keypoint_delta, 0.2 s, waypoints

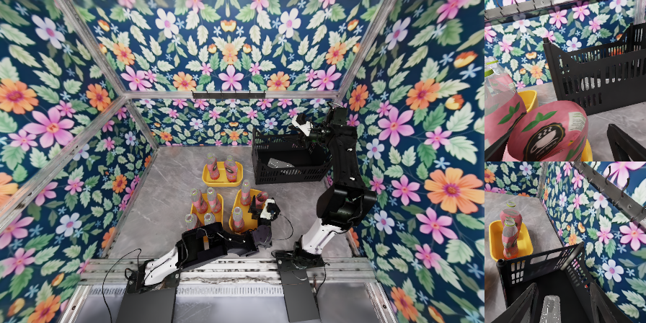R 210 444 526, -77 35 53, 42 -35 84, 53. L 98 666 310, 5 -5 100, 98 19 -4, 84. Camera 803, 0 78 63, 100 0 0

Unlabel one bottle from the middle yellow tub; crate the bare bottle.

R485507465493493480477498478 L499467481501504501491506498
